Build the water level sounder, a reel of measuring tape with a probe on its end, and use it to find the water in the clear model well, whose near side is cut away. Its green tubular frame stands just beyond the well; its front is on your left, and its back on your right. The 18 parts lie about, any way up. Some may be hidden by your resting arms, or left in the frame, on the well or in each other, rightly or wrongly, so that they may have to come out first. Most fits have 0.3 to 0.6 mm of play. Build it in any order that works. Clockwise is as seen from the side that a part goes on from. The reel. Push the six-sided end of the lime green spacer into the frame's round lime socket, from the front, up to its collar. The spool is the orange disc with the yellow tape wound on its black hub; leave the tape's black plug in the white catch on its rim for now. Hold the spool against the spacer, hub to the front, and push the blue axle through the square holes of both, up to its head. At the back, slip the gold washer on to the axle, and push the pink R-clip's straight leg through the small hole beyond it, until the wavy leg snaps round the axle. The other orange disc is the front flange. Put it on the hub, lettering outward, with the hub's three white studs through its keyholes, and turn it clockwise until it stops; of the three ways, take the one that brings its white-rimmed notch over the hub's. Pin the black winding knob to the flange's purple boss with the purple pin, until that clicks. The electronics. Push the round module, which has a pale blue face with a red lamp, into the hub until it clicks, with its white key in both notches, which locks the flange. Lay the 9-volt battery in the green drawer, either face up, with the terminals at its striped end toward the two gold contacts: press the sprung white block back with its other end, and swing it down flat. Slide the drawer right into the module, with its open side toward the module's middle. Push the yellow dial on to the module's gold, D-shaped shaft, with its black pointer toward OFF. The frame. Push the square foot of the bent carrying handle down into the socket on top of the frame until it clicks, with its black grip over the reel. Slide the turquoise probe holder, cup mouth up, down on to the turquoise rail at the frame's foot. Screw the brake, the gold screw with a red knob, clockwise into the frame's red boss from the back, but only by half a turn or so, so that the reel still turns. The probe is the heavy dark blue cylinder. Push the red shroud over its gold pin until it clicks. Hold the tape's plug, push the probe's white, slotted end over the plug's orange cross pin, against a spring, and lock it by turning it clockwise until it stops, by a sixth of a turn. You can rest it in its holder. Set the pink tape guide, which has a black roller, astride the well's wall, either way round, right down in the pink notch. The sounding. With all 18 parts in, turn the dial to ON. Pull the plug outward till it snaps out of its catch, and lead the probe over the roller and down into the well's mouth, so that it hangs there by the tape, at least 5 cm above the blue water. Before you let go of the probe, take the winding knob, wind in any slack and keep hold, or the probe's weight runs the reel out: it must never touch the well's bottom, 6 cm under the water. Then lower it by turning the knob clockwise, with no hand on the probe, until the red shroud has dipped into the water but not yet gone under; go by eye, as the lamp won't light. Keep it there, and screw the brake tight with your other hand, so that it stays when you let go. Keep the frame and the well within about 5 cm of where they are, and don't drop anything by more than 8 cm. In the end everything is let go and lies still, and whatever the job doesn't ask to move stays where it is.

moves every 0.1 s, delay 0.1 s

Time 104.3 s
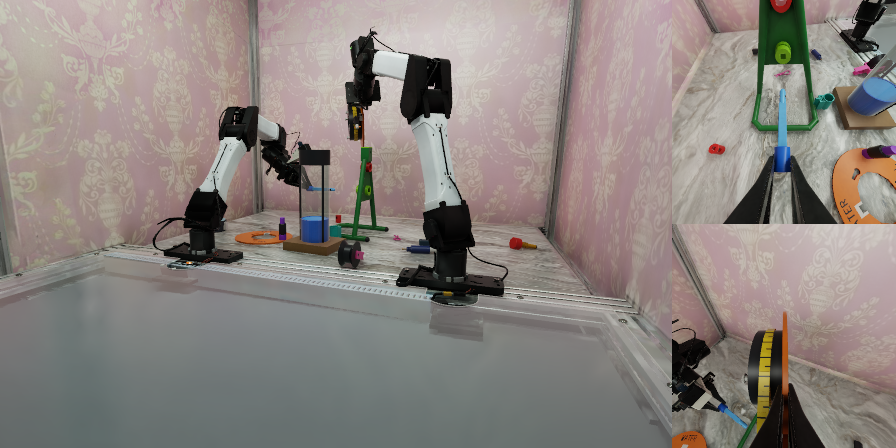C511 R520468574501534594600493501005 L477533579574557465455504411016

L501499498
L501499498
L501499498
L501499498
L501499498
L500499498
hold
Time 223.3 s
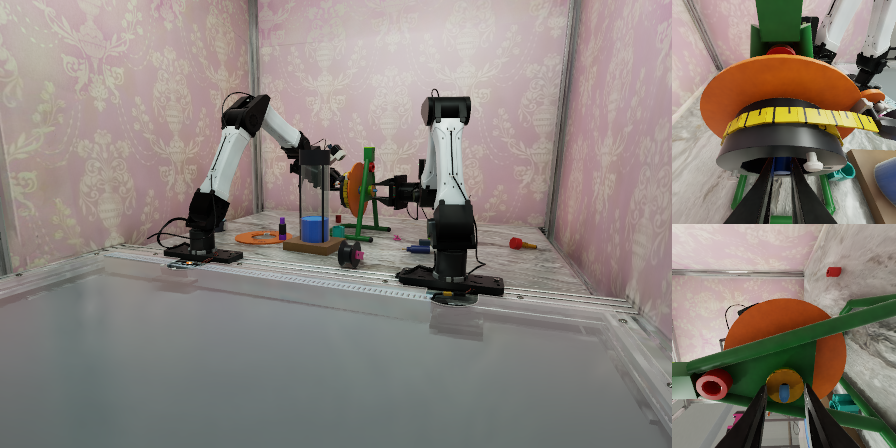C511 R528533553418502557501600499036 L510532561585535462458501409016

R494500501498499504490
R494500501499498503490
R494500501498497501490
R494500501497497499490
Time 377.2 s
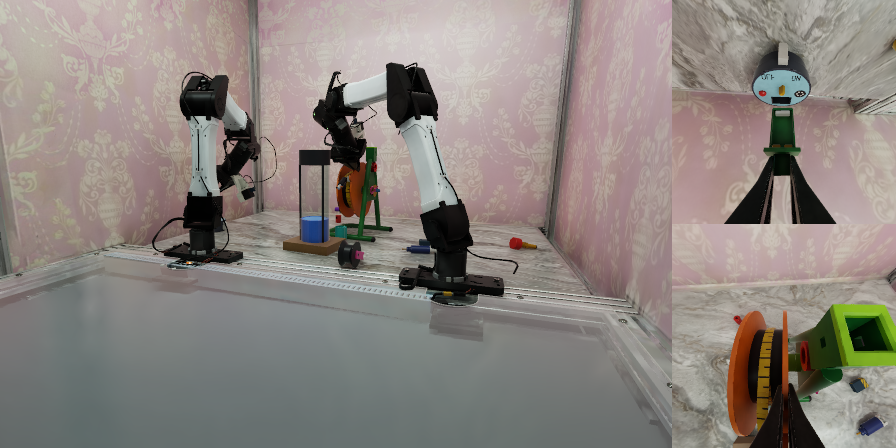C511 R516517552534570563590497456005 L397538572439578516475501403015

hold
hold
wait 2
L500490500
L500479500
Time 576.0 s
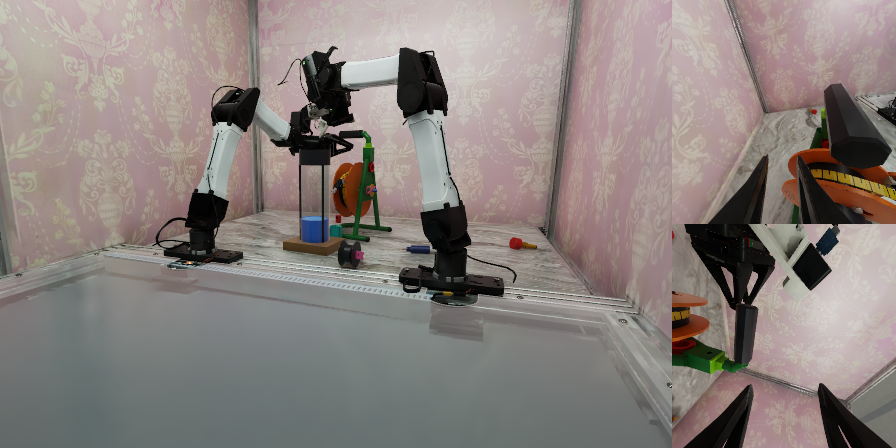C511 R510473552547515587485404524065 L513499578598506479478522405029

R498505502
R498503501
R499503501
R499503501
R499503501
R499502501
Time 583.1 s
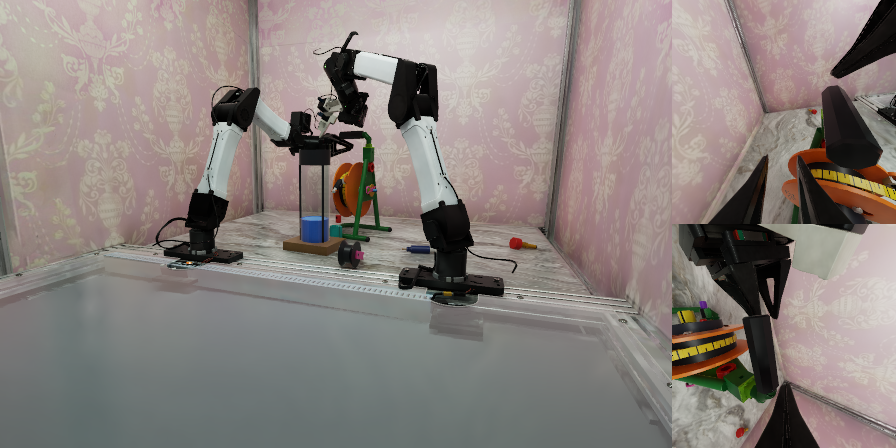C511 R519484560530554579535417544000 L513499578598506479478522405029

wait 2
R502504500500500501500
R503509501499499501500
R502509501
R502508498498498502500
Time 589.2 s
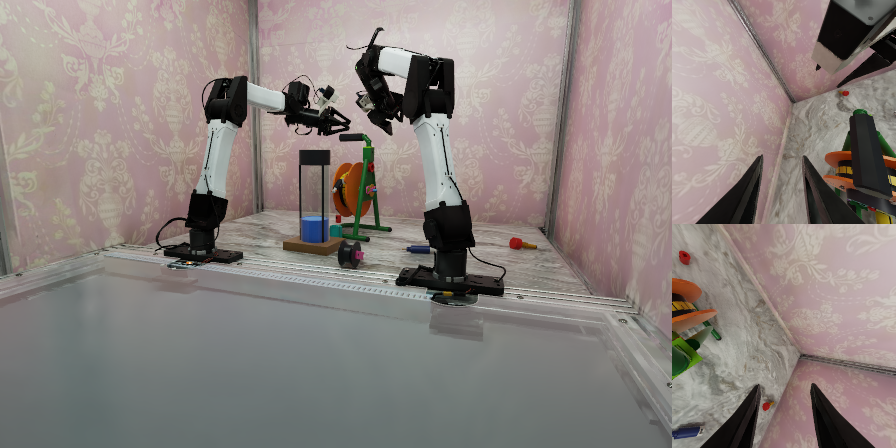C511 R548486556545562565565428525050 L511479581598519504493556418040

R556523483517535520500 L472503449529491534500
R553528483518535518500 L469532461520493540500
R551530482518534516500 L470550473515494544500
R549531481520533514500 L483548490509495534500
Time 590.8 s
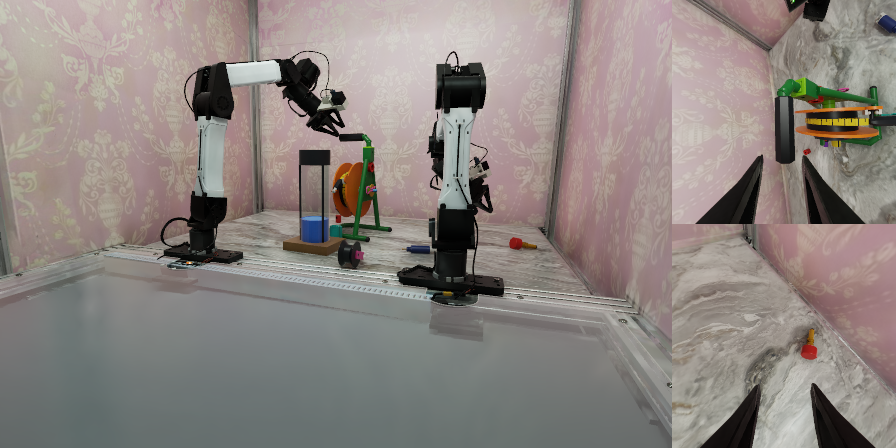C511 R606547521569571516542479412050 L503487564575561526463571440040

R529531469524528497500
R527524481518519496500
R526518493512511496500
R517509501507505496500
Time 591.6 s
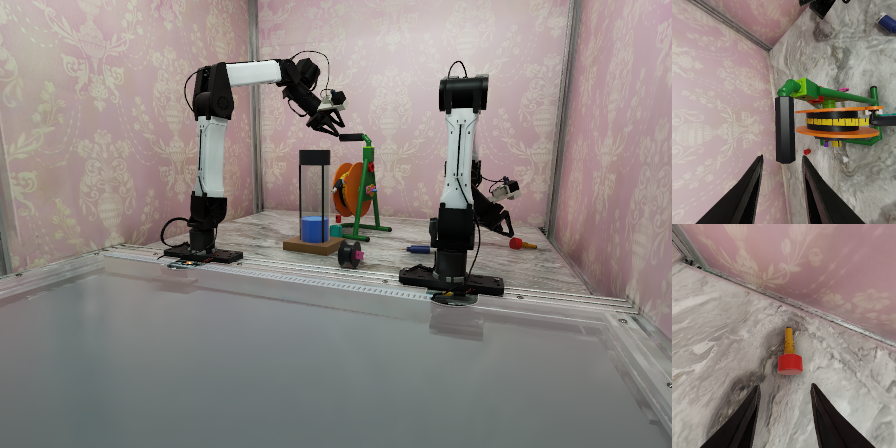C511 R618558513574567512515502401050 L503487564575561526463571440040

R498504494
R498504494
R499502495
R500500497
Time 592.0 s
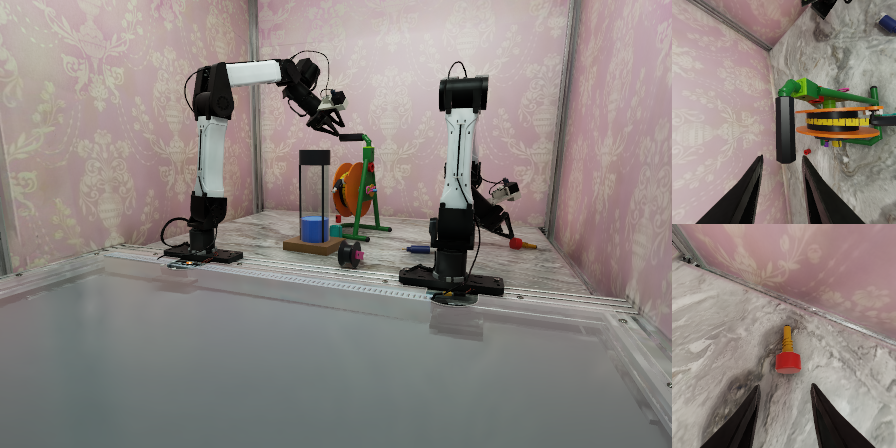C511 R617559512573567512515501401050 L503487564575561526463571440040

R501498499
R501498499
R501498499
hold
hold
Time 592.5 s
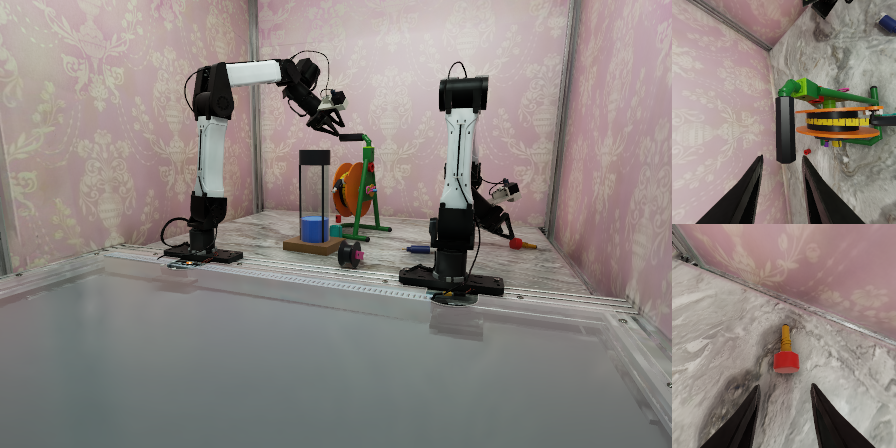C511 R618560512574567511514501401050 L503487564575561526463571440040

hold
R505503500 L505504501
R511507501 L509508502500500499500
R510507501 L509507502
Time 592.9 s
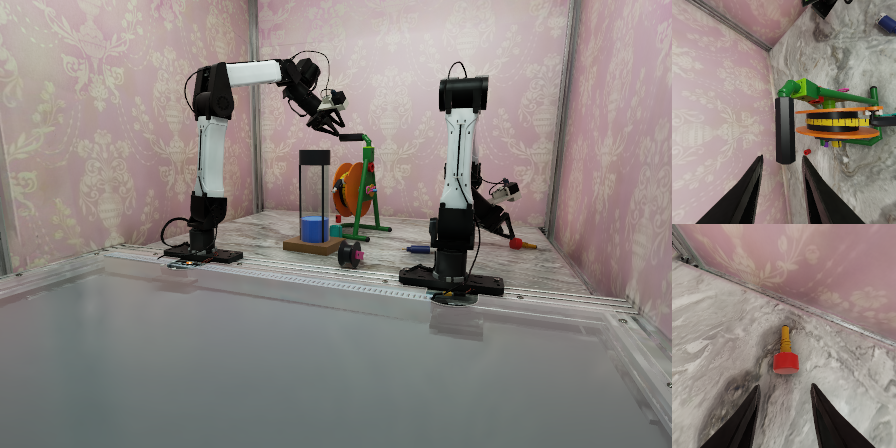C511 R618559512574566511514501401050 L504487564575561525462571440040

R511511501 L510509505
R509511503500499500500 L510510506499498498500
R509512503 L510512506498498499500
R507510503 L508511506498498499500
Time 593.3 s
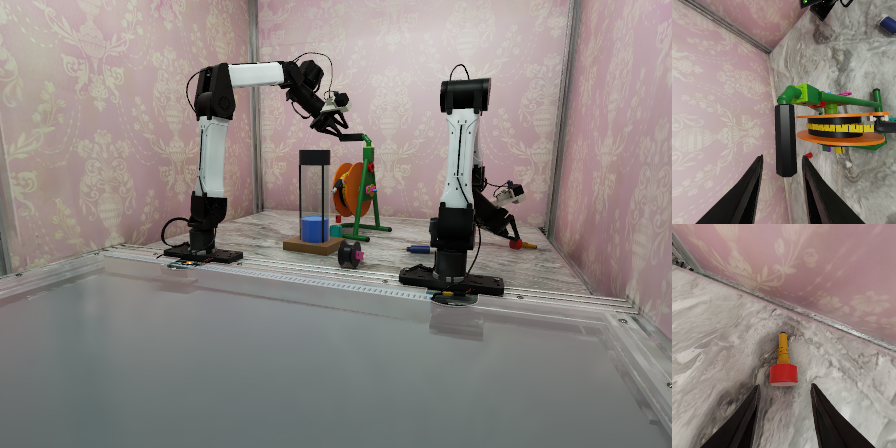C511 R622561511575565510513500401050 L507489564576561525462571441040

R507509503 L507509506
R507509504 L507508505499498498500
R507510503 L508509505499498498500
R506511504 L509511505499498498500
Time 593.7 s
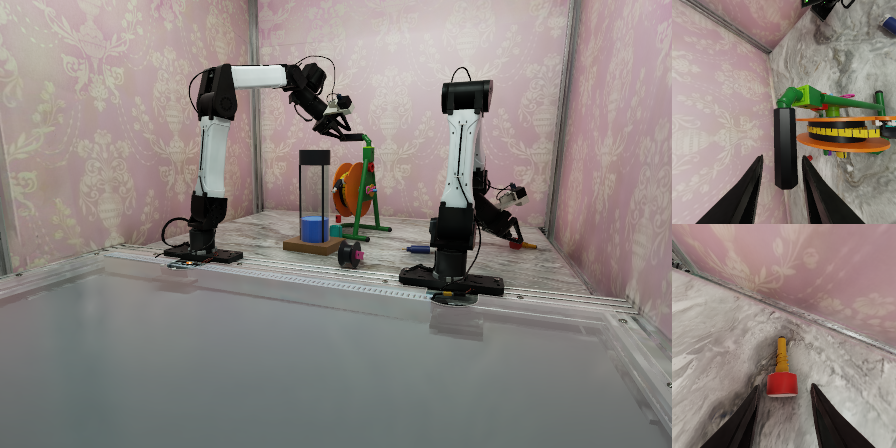C511 R624563511576564510513500401050 L509490564576561524463571440040

R504509504501498502500 L507509505
R502508505501498503500 L505507504
R500507505501498503500 L503505504
R500507504501498503500 L502504504
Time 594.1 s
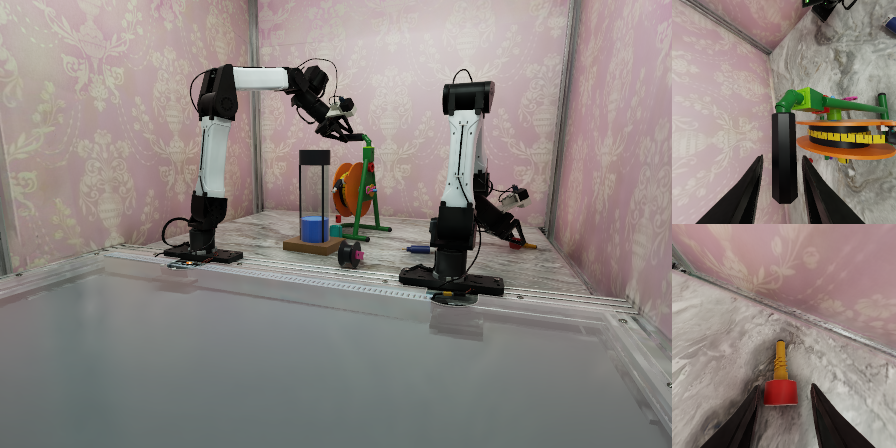C511 R626564511577563510513500401050 L510492565576560524463571440040

R500506504501498503500 L501505504
R500506504501498503500 L501505503
R499505503 L501504503
R499503503 L500502502
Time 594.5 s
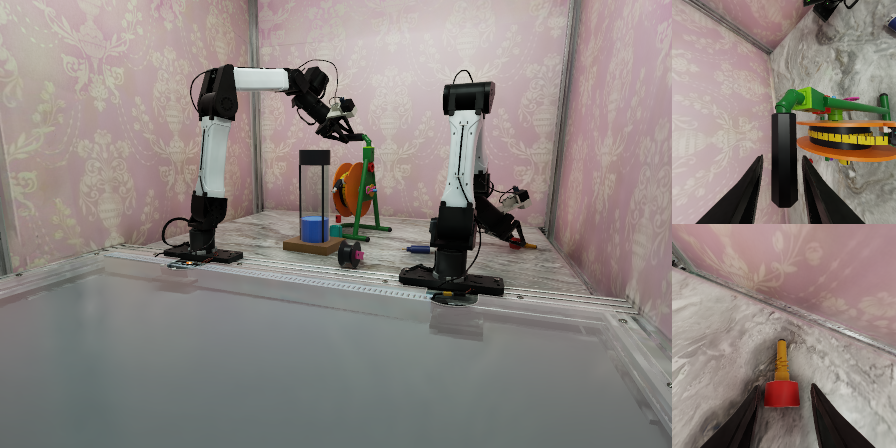C511 R626565512576565511514500401050 L511492565576560525464571439040

R499501502
hold
hold
R501499500500500500460 L499500500500500500460
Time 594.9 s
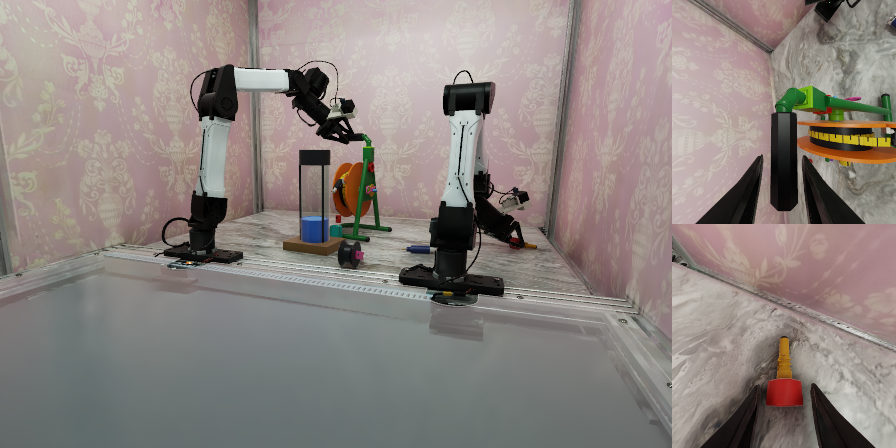C511 R625565512575566512515501401050 L511493566576559525465571439040

R501499500500500499460 L499500500500500500460
R501499500500500499469 L499500500500500500477
R501499500500501499470 L499500500500500500477
R501499500500501500470 L499500500500500500477
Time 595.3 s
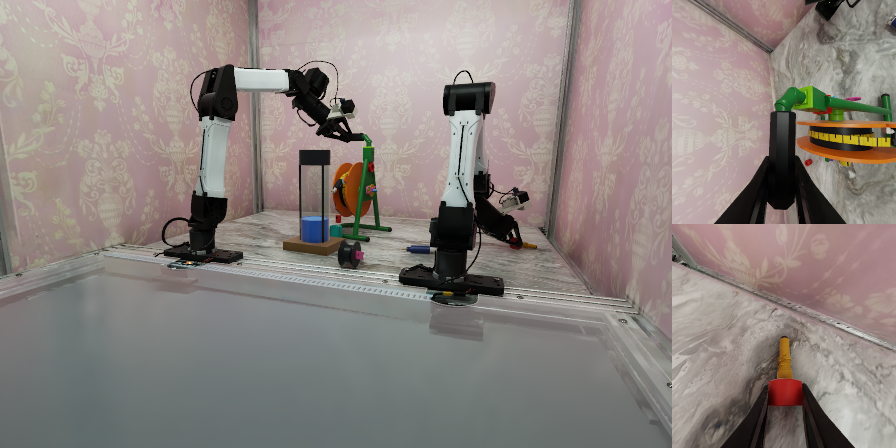C511 R625565512575566512515501401031 L511493566576560525465571439024

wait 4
R500488500
R500476500
R490461504500492498490
R480446508501483496490
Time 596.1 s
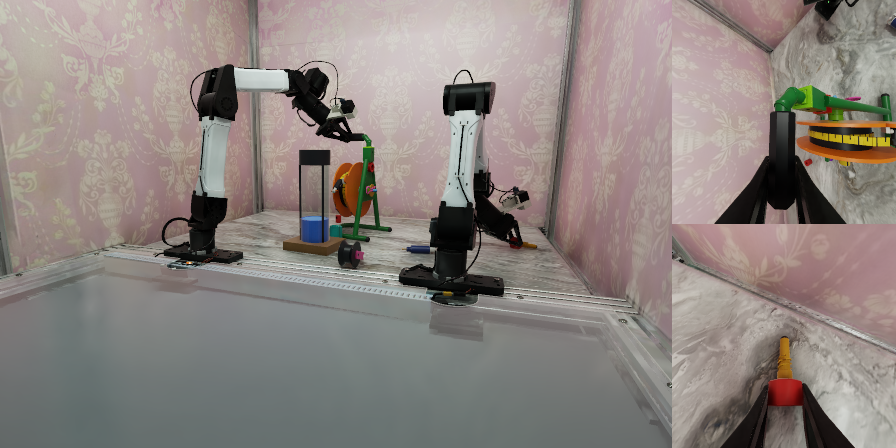C511 R625564512574567511515499401031 L511493566576560525465571439024

R463444515500467494490
R447456519497455494490
R437469521494446493490
R436471526494442492490
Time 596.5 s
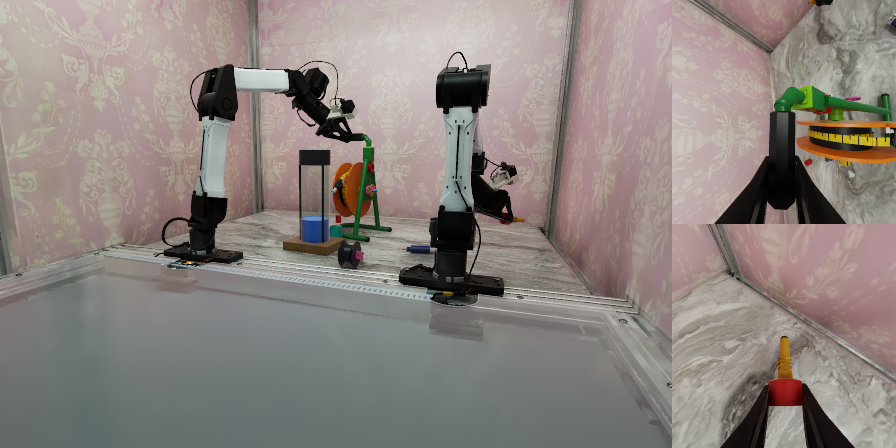C511 R616548515571562532542499409031 L511493566576560525465571439024

R436466530497441491490
R434462533499439491490
R431464532499438491490
R428467528497437491490
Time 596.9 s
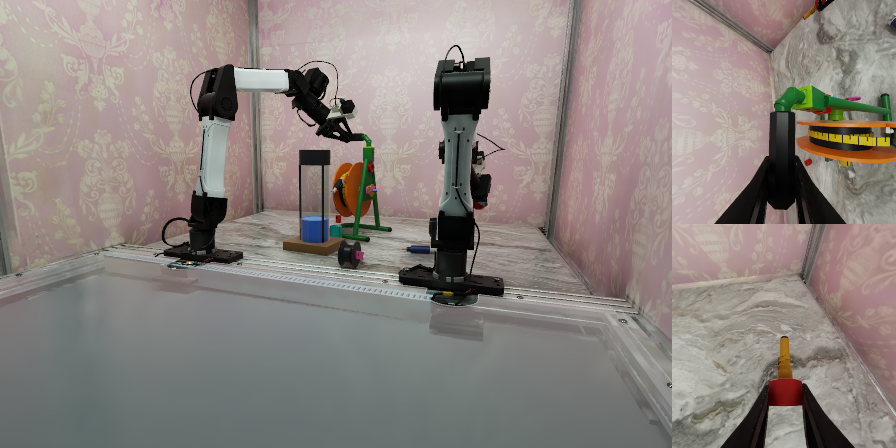C511 R599538523549560563583491444031 L511493566576560525465571439024

R425465527497437491490
R424458528500436491490
R422455526502436491490
R422459522501436492490
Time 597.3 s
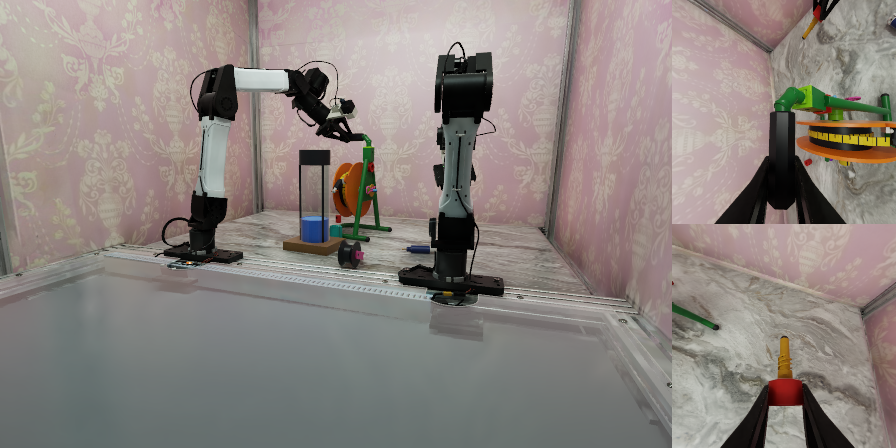C511 R581529531513561578598483497031 L511493566576560525465571439024

R420465519499435492490
R420468515498435493490
R422471512498441495490
R424474509498447496490
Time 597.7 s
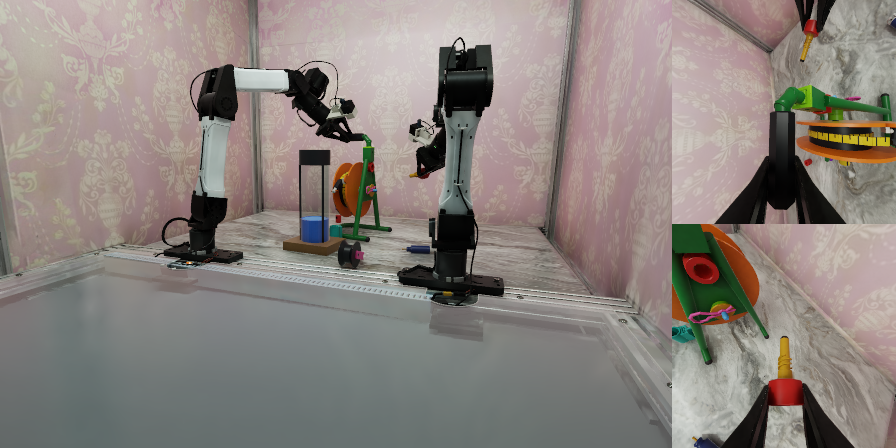C511 R559516543470564570578474557031 L511493566576560525465571439023

R436485504498462499490
R448492500499476501490
R467498494499487503490
R480495494500492504490
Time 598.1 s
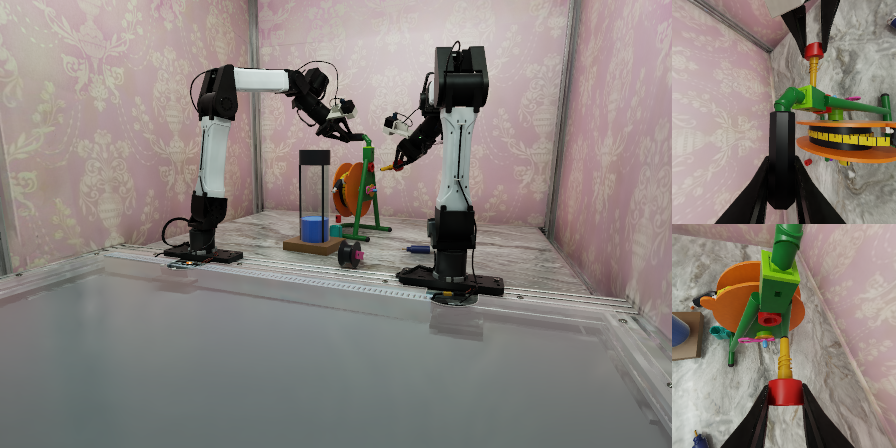C511 R545514546455567558558473577031 L511493566576560525465571439023

R488493496501495504490
R489492496501495504490
R490492497501495504490
R490492497501495503490
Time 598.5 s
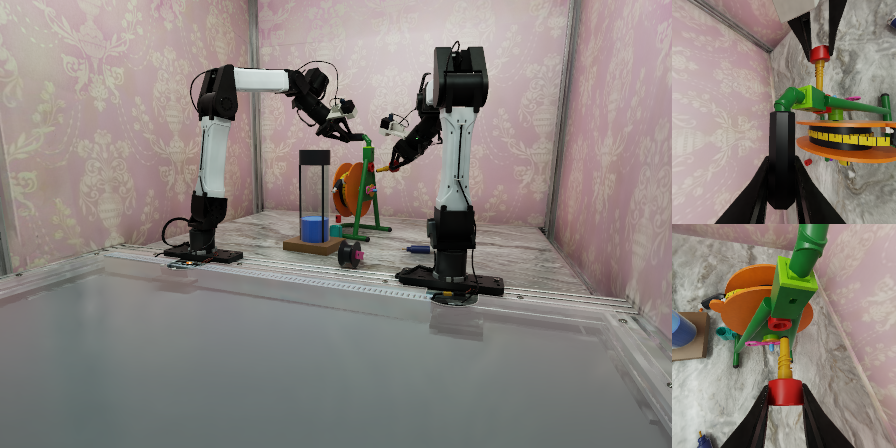C511 R543514546453568557557474578031 L511493566576560525465571439023

R491492498502496503490
R494494498502497502490
R496497498
R498498499
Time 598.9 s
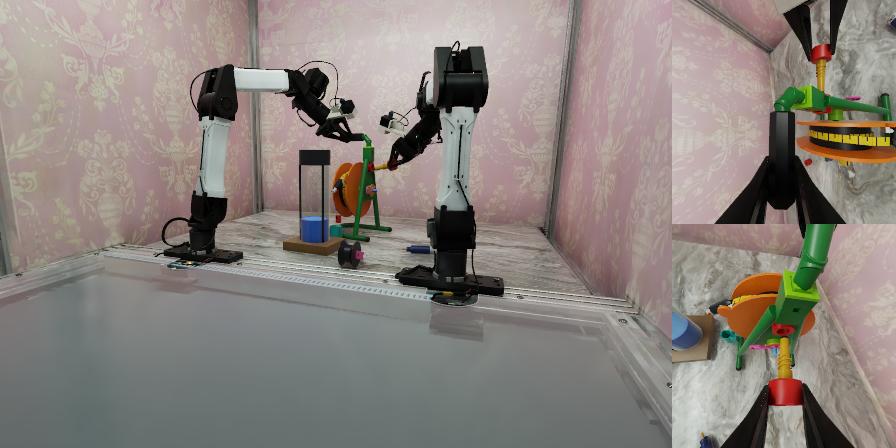C511 R541513545450566556555475579031 L511493566576560525465571439023

R499498499
hold
hold
R500500501502499502490
R500502503503497505490
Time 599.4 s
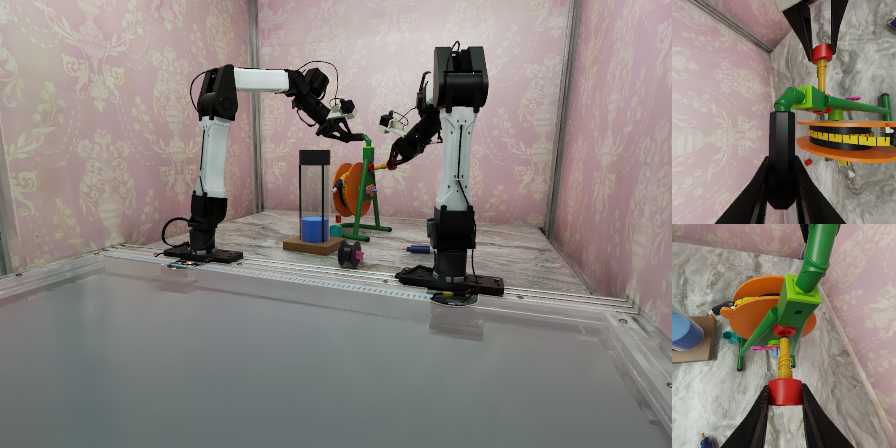C511 R541513545449566556555475580031 L511493566576560525465571439023

R500504504504496507490
R499507504504495507490
R499508506504495508490
R498509507505494509490
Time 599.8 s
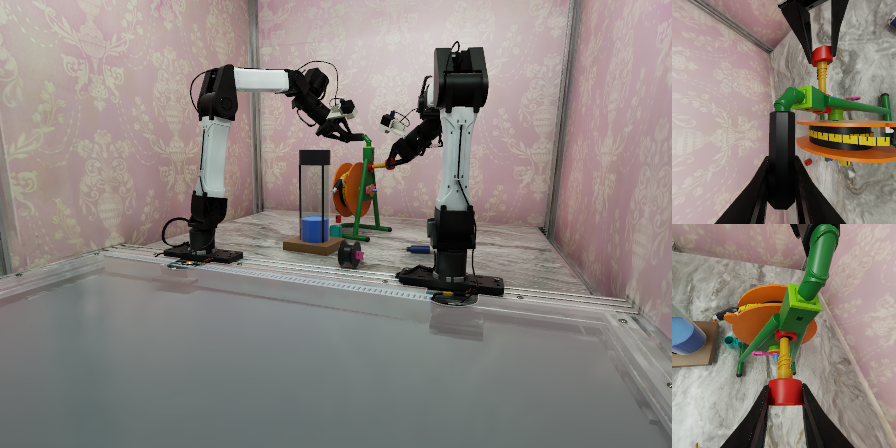C511 R540513546443560556553475581031 L511493566576560525465571439023

R496509508504494509490
R494508508504494509490
R493507508503495507490
R495506506502496506490
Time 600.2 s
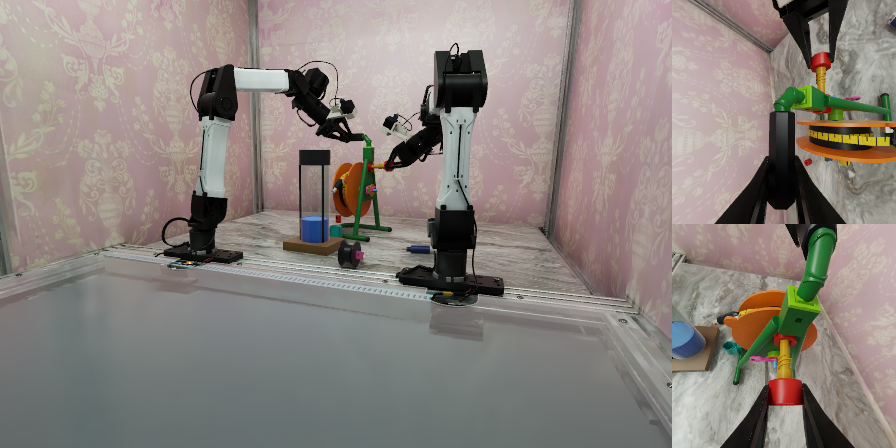C511 R539514548437554556550474582031 L511493566576560525465571439023

R497505504501497505490
R498505502500498504490
R499505501499499503490
R499505501499499503490
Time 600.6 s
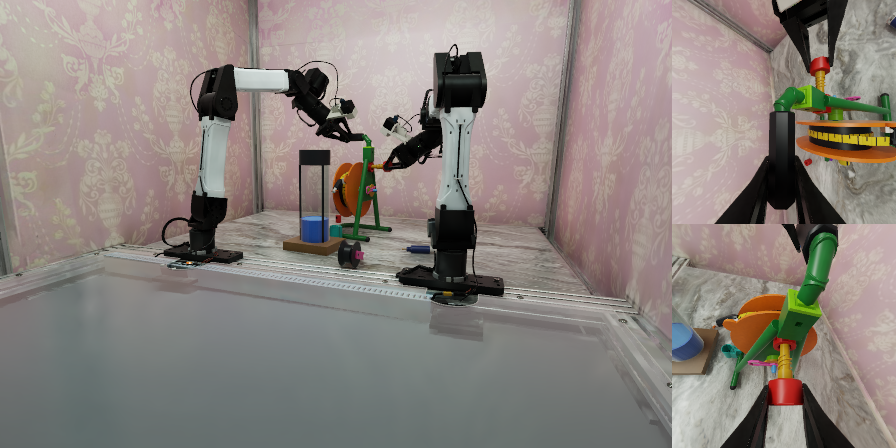C511 R538514549434551555549473583031 L511493566576560525465571439023

R499505501499499503490
R499504500499499503490
R499504500
R500504499
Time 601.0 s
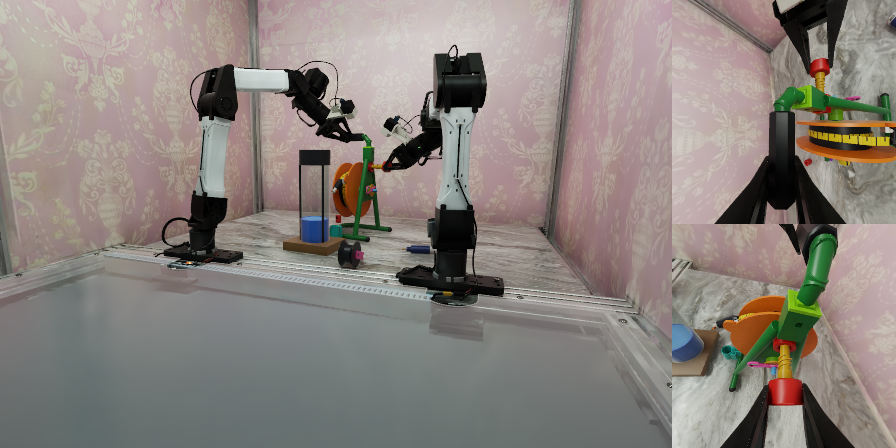C511 R538515549433549555549474583031 L511493566576560525465571439023

R500503499
R500503499
R500503499
R500503499
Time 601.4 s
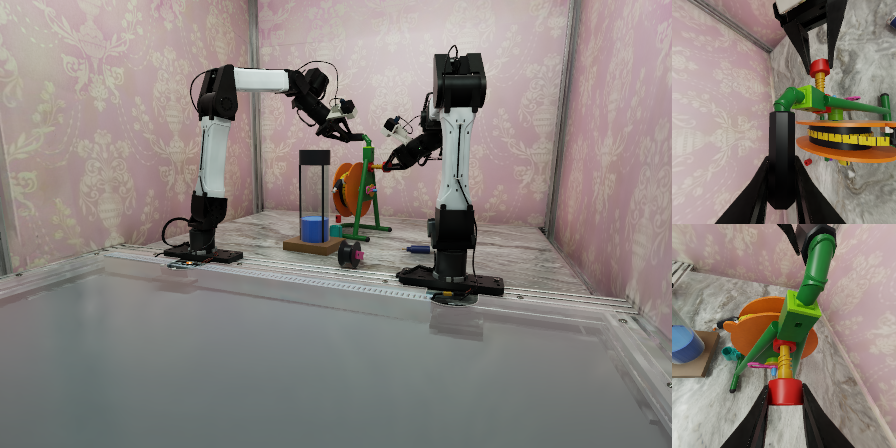C511 R538515549432549555549475583031 L511493565576560525465571439023

R501503499
R500503499
R501503499
R501503499
R500502499
R500502499
R501502499
R501502499
R500502499
hold
R498501501501501498490
R495502503503501497490
R493501505504501497490
R492499507505501497490
R494498506504501497490
R493498506500501499490
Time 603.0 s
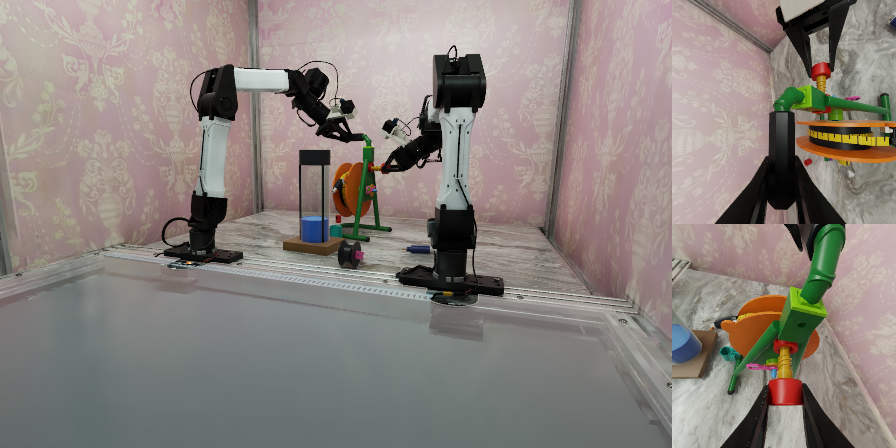C511 R536516550433549556549473583031 L511493565576560525465571439023

R493498507496501502490
R492497507495501503490
R491497508497501501490
R492497507500502499490
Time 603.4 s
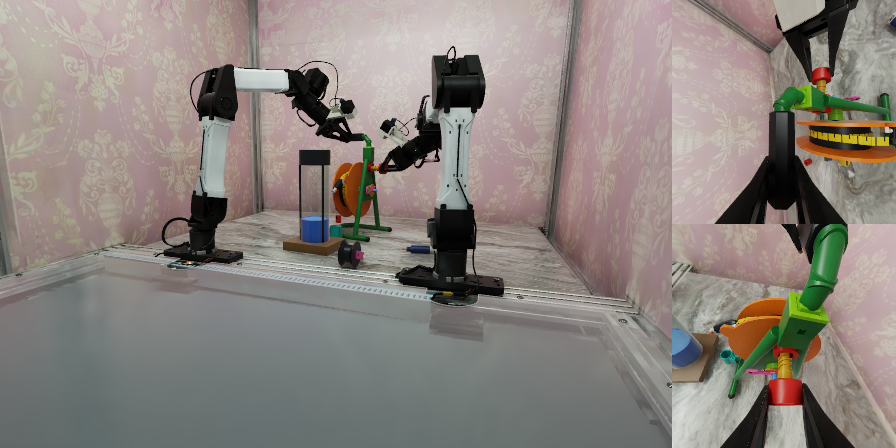C511 R535516551432549554549476584031 L511493565576560525465571439023

R493497507
R493497507502501498490
R493497507503501498490
R493497507503501498490
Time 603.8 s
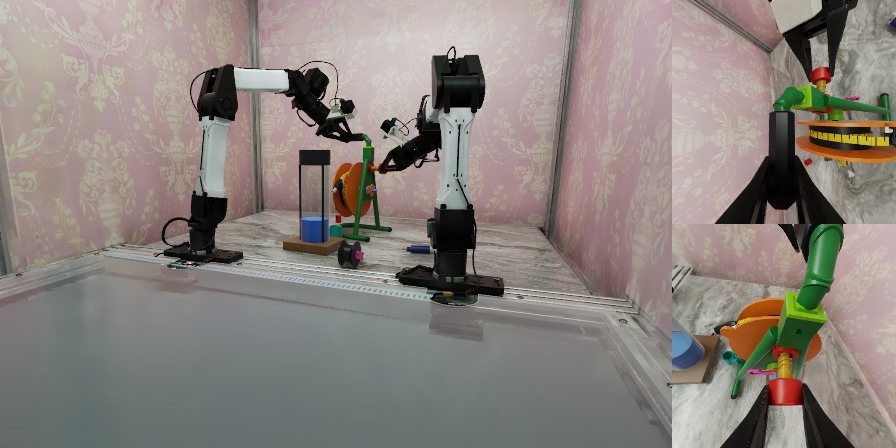C511 R535516551432549554550478584031 L511493565576560525465571439023

R493497507503501497490
R493497507503500497490
R493497507503500497490
R493497507503500497490
R493497507503500497490
R493497507503500497490
R493497507503500497490
R493497507503500497490
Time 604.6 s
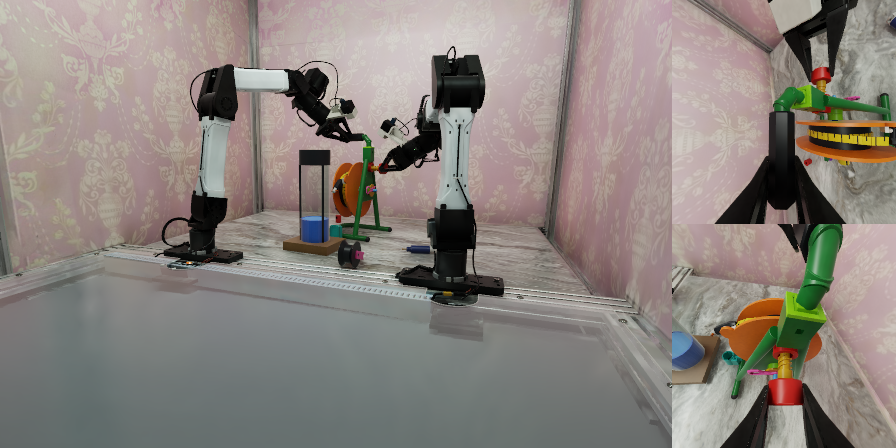C511 R535516551432549554550478583031 L511493565576560525465571439023

R494497507503500497490
R494497506504500497490
R495497505505500496490
R496497504505500495490
R497496503505500495490
R497496502500500497490
R497496501495500500490
R496495501494500501490
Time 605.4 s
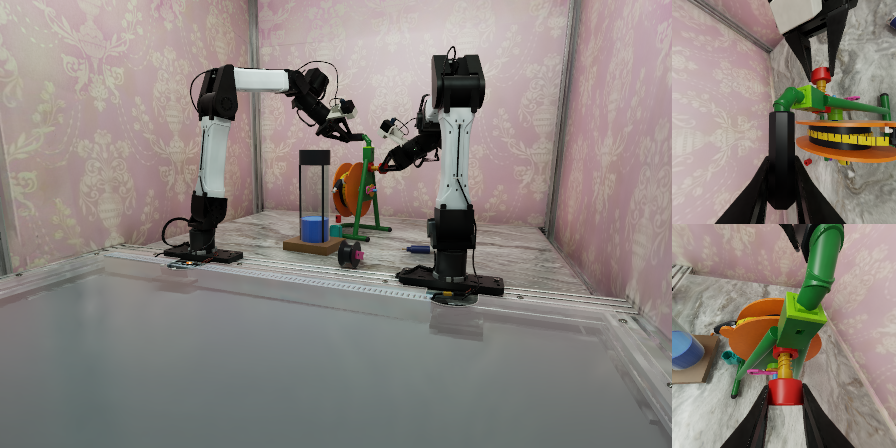C511 R535516551432550554550478583031 L511493565576560525465571439023

R495495501495499502490
R494496503501499499490
R493496504507499497490
R492496505508499496490
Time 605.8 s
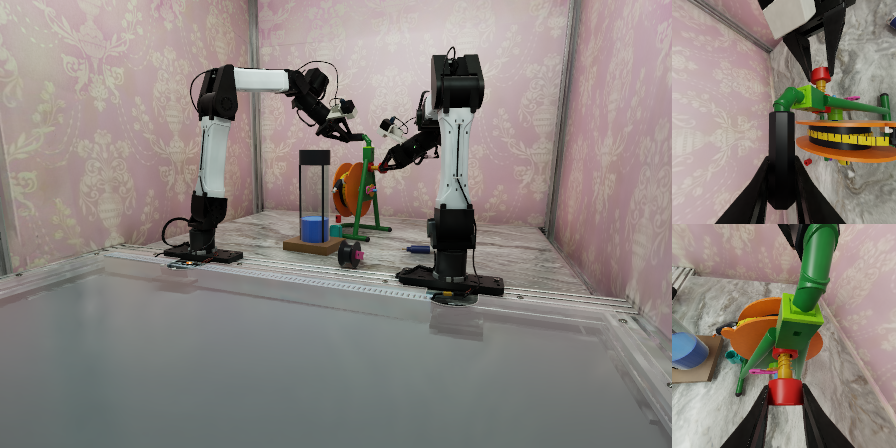C511 R535516551432552552551482584031 L511493565576560525465571439023

R492496505509499495490
R491496505506499497490
R490497506502499500490
R490497506
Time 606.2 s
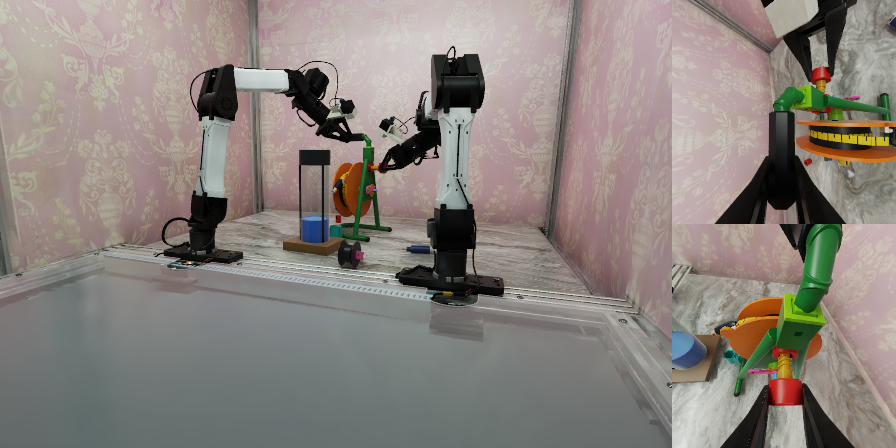C511 R535516551433552553551480584031 L511493565576560525465571439023

R490496506
R490496506503498500490
R490497506503498499490
R490496506503498499490
R490496506503498499490
R490496506503498499490
R490496506503498499490
R490496506503498499490
R490496506503498499490
R490496506503498499490
R490496506503498499490
R490496506503498500490
R492496505506498498490
R493497504508498496490
R493497504511498495490
R494497503513498493490
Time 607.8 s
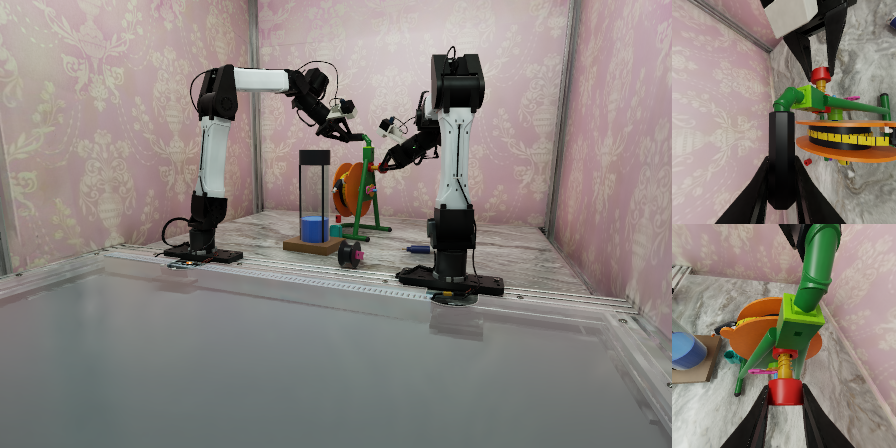C511 R535516551433552554551480583031 L511493565576560525465571439023

R494496503508498496490
R495495504502498499490
R494495504495499504490
R494495504490498507490
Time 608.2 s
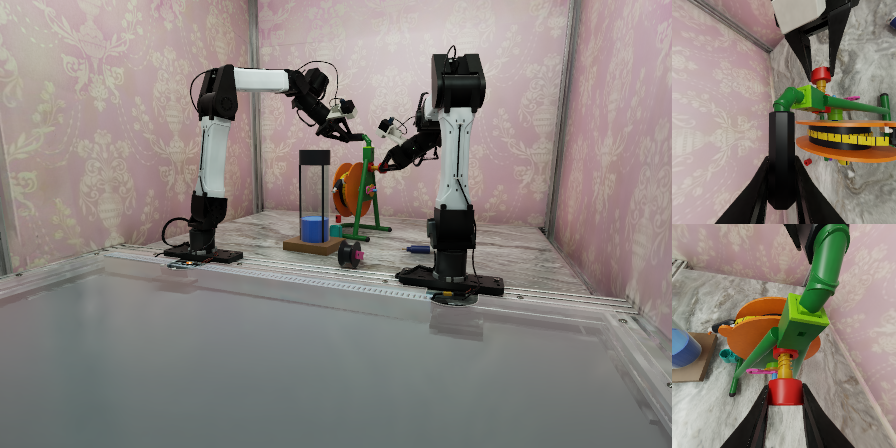C511 R535516551434552555550476583031 L511493565576560525465571439023

R494494503490498508490
R494495503491498508490
R493495503499499503490
R493495503506499499490
